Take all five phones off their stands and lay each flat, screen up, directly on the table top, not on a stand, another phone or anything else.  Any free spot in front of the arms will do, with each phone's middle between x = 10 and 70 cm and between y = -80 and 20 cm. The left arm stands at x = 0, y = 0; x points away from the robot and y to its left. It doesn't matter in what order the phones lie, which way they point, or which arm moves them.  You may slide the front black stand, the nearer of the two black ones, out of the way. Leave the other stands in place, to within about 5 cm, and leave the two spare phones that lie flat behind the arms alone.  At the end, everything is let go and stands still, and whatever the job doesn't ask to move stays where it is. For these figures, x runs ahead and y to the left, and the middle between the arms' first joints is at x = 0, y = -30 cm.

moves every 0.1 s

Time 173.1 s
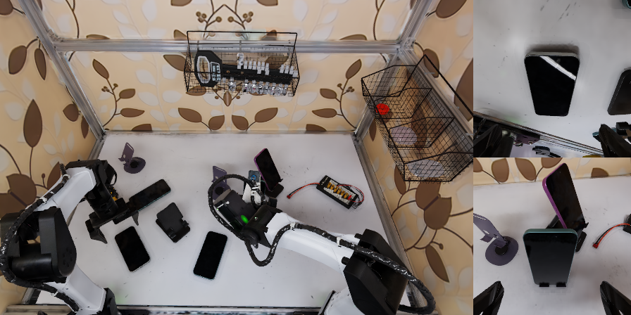C551 R508684360511557582599499487093 L409701340511597476581505559092

hold
R500502499
hold
hold
hold
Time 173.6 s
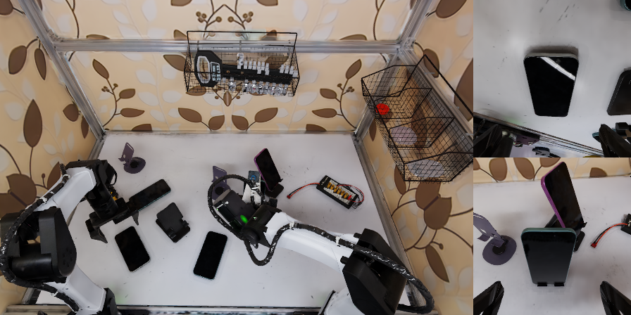C551 R509685360512557581599498487093 L409701340511597477581505559092

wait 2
R500507510500499501500
R501513519
R501518524500498502500
R500516518500497502500
R498514514500496502500
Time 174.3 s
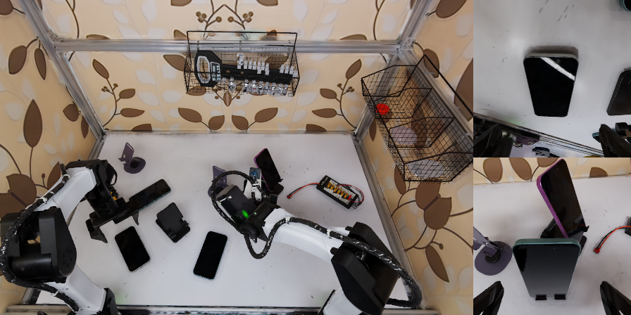C551 R510688366513556582599498485093 L409701340511597477581505559092

R497512512500496502500
R498512513499497502500
R500514511498497501500
R500513509498497501500
R499511508499497502500
